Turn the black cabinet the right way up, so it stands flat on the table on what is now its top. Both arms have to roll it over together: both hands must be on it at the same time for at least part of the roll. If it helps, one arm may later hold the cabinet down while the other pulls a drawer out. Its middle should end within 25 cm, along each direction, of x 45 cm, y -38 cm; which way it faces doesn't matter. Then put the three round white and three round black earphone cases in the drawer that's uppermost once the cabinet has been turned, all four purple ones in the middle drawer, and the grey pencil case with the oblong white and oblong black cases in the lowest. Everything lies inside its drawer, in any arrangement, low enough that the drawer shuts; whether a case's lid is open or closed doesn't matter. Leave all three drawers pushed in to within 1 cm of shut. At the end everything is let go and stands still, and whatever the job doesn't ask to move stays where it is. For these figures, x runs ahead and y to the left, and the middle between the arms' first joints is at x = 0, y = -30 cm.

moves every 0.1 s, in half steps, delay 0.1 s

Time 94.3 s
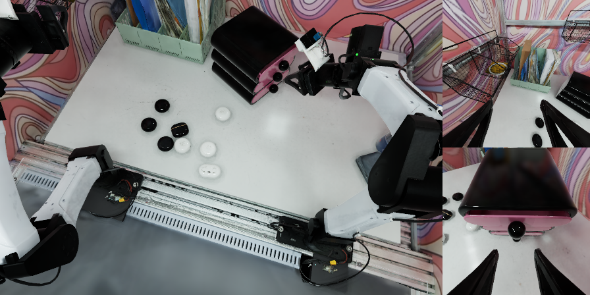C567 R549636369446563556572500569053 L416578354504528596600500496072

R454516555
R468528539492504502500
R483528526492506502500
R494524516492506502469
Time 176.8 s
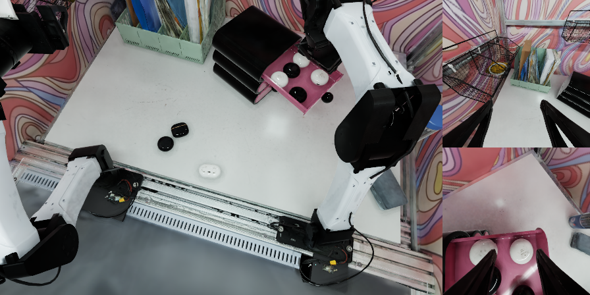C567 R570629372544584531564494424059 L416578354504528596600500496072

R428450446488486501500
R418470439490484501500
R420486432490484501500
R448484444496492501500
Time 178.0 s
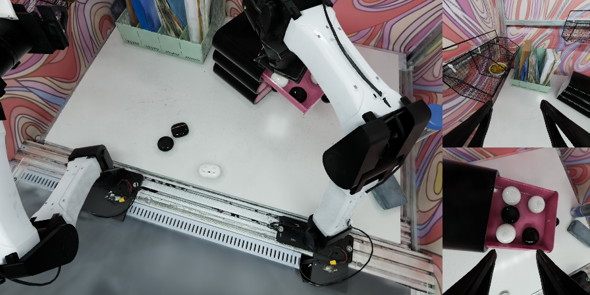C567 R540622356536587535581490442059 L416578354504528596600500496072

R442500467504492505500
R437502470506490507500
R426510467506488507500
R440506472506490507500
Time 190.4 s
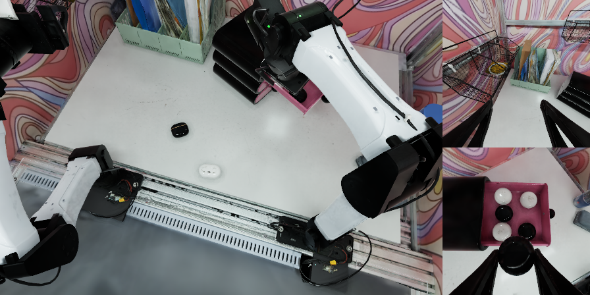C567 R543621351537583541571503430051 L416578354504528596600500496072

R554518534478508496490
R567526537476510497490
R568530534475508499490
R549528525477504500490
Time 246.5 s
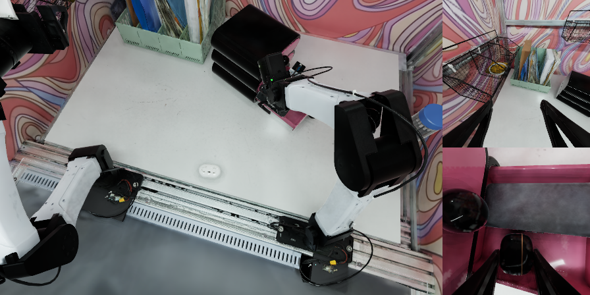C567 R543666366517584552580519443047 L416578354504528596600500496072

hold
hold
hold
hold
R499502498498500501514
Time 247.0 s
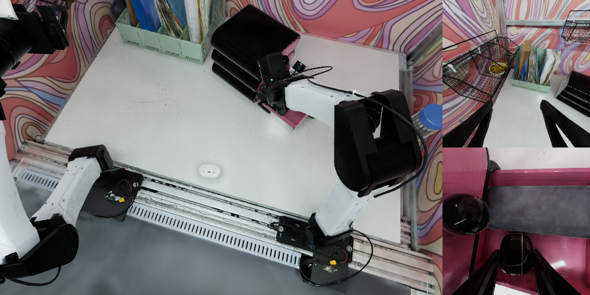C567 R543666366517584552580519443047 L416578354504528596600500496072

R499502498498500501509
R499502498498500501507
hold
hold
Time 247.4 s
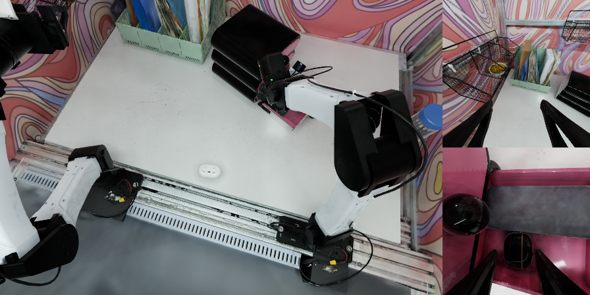C567 R543666366517584552580519443056 L416578354504528596600500496072

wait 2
R503486495
R506470492
R509446489
R512422490
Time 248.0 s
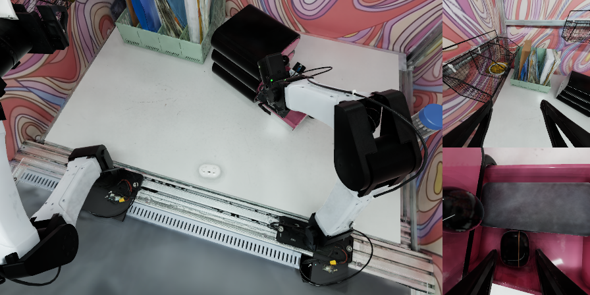C567 R544667363519586548580515442056 L416578354504528596600500496072

R500396485505490503500
R486384479505480503500
R471410465500466500500
R463440452494454495500
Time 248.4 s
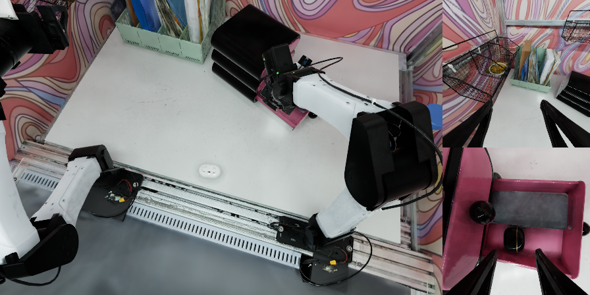C567 R544656361517585550582516445056 L416578354504528596600500496072

R457466444490446495500
R454482436490442493500
R454488434490442493500
R452486437492440494500
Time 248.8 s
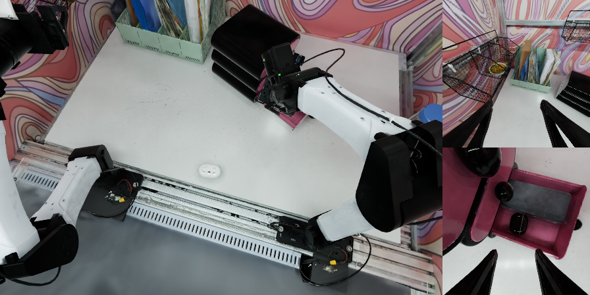C567 R539651354508587549592512463056 L416578354504528596600500496072

R452484441494440495500
R454484443494440495500
R452486443496440495500
R450488442497438497500
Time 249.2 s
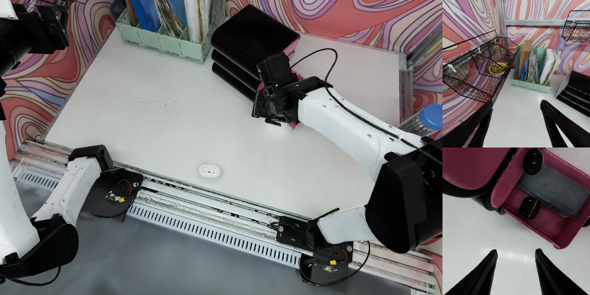C567 R532651345499589545599507489056 L416578354504528596600500496072

R448488442497438497500
R448488442497438497500
R446488445498440499500
R448490442498440499500
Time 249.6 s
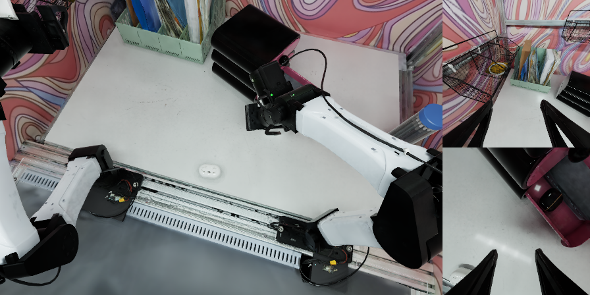C567 R525651337490591541599504516056 L416578354504528596600500496072

R448490442500440500500
R448490442500440500500
R446490445501438502504
R446490445501438502500
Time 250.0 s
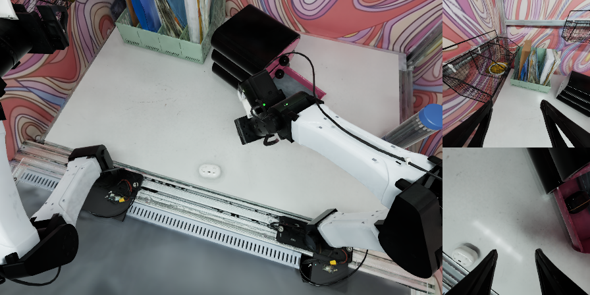C567 R517652329481592534589502545057 L416578354504528596600500496072

R444490445501438502500
R444490443501438504500
R444490445501440504500
R444490445502440506500
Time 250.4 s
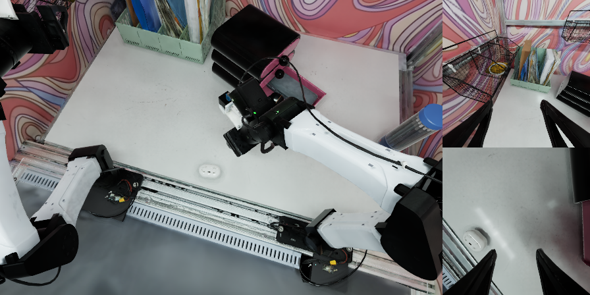C567 R510653323475593528576501565059 L416578354504528596600500496072

R444492445502440506500
R443494446502438506500
R443498446502438506500
R441500446502438506500
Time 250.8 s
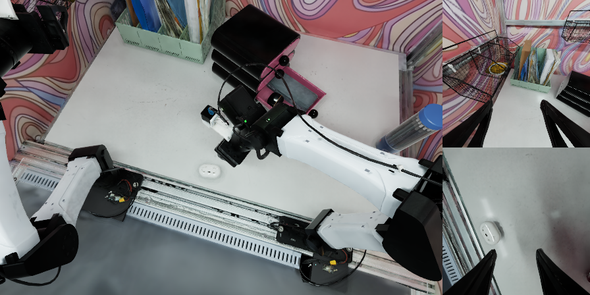C567 R502653315468592521556501583059 L416578354504528596600500496072

R442502450502442508500
R444498458503448510500
R451494466503454512500
R457496475503460512500
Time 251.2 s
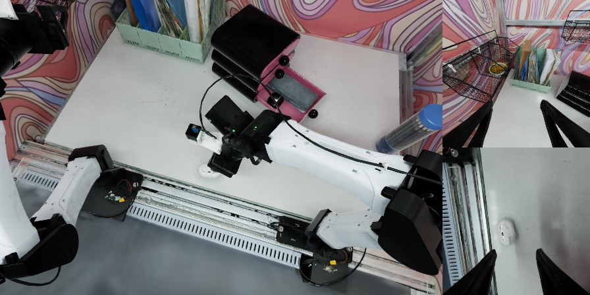C567 R495655308465593511531501595059 L416578354504528596600500496072

R461496480501466512500
R466498483501470512500
R468496484501474512500
R473496487501480512500
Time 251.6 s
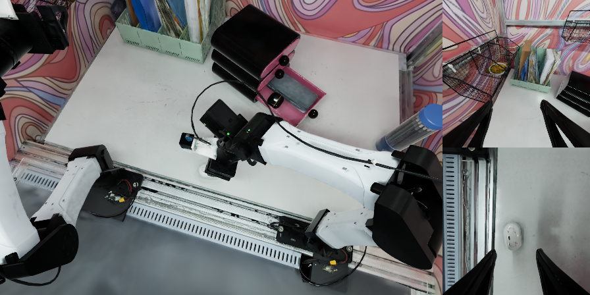C567 R493657306463593508521500598059 L416578354504528596600500496072

R478502490501482510500
R482508489498486509500
R486510487498488507500
R488506487498488507500
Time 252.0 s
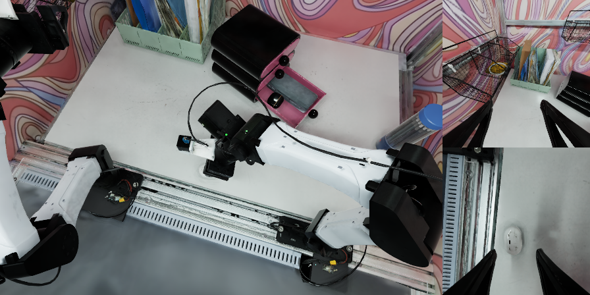C567 R491658306461592507516499599059 L416578354504528596600500496072

R488498489498490509500
R488496489498490509500
R490496488498492507500
R490494488498492507500
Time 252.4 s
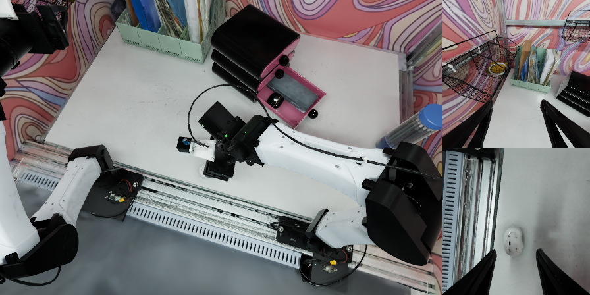C567 R491659306461592507515499599059 L416578354504528596600500496072

R491494490498494507500
R493496492499494504500
R496496495
R497494497
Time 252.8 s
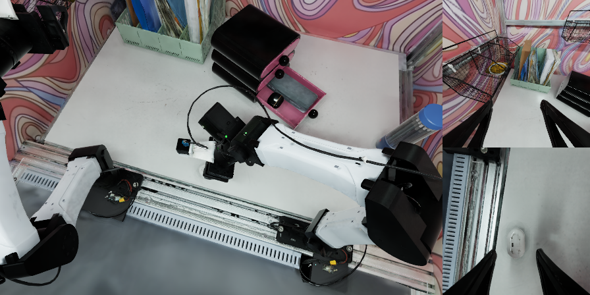C567 R490659304459591504512501599059 L416578354504528596600500496072

R498494501
R500496500
R501496502
R501496502
R501496502
R501496502
R501496502
hold
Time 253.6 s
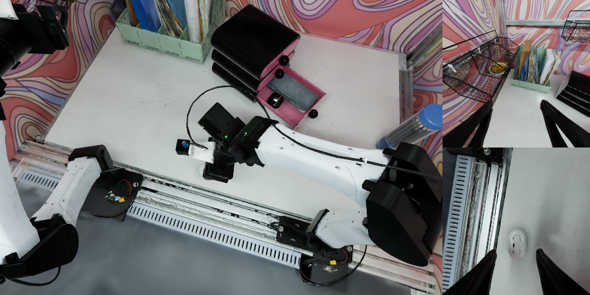C567 R490658304458591504511501599059 L416578354504528596600500496072

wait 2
R499526502
R497552503
R499572502
R499584502
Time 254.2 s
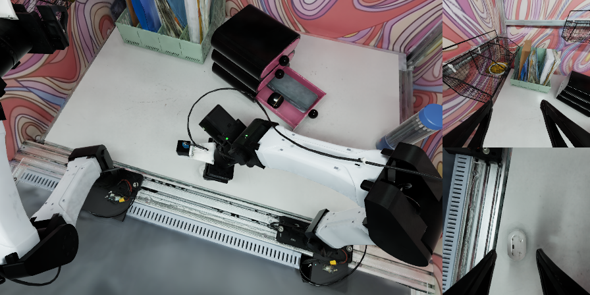C567 R490663304457590504511500599059 L416578354504528596600500496072

R495570506
R492554509
R490536509
R493532506
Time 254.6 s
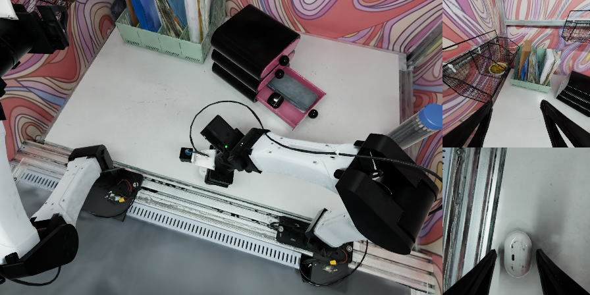C567 R490671304458590504511500599059 L416578354504528596600500496072

R499528502500500500471
R500526500498500499471
R502522499497500497485
R504520499497500497490
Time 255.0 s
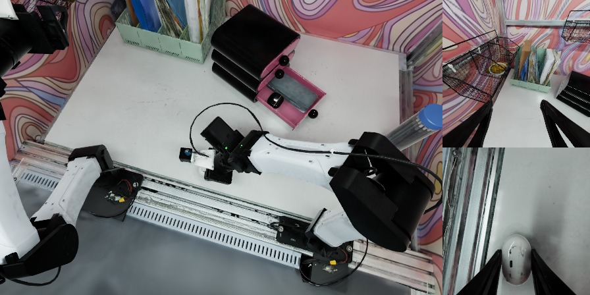C567 R489672305456590505511499599041 L416578354504528596600500496072

R514484504494508495477
R524448510494516493477
R521450506494516493477
R514454511497514497490
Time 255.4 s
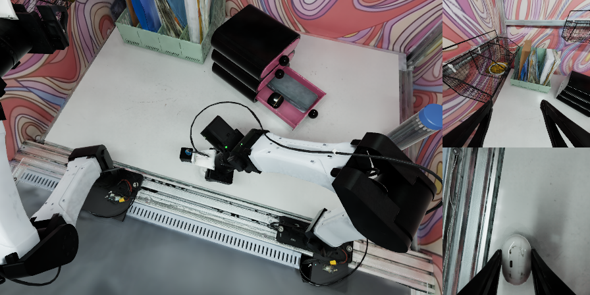C567 R490668304458591505513501599041 L416578354504528596600500496072

R509478508499510498490
R510494505496508495490
R507494508499508496490
R505492509499508498490
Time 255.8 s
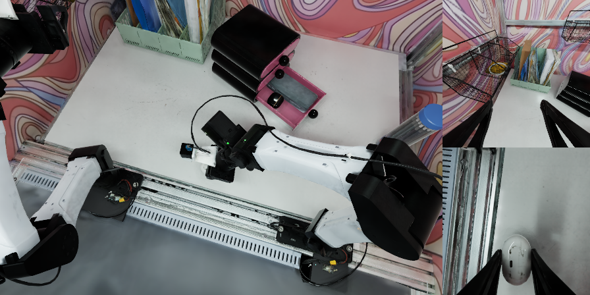C567 R491666304459591504515502599041 L416578354504528596600500496072

R501492510502506499490
R498492509
R498494507
R499494504
